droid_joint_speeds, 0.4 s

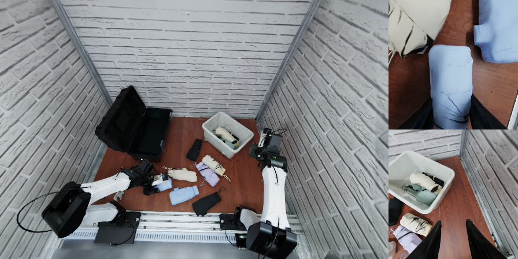R joints -17 61 63 -48 -1 -2, 296 -392 250, 66 -19 -73, -26 -96 1, 45. L joints -31 73 26 -25 16 40, 168 144 21, 11 -39 -91, -96 -27 1, 50. Camera -120 -50 915, 63 -1 -78, 2 -100 3

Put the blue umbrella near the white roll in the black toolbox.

[0.00, 0.00, 0.00, 0.00, 0.00, 0.00, 0.52, -0.15, -0.52, 0.34, -0.83, -0.05, -0.15, 0.91]
